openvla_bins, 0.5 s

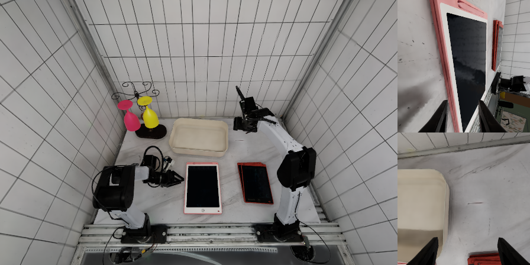R 242 -30 915, 2 15 99, 100 9 -3, 71. L -99 257 881, 87 25 43, 50 -49 -71, 34. Camera 892, -1 -63 -77

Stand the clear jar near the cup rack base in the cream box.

128 128 128 128 128 128 195 127 124 125 131 128 128 94
